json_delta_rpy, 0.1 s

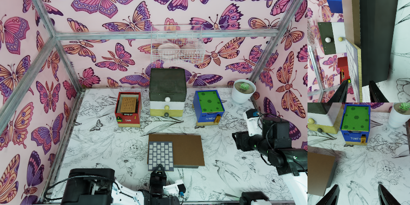R 237 -282 254, 70 10 -70, 13 -99 0, 60. L 157 49 89, 94 -18 -29, -28 5 -96, 32. Camera -123 71 906, 64 0 -77, -1 -100 -1

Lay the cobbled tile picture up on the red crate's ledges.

{"left": {"position": {"x": 0.6, "y": 0.5, "z": 3.2}, "rotation": {"roll": 0.7, "pitch": -0.5, "yaw": -0.1}, "grip": 0.06}}
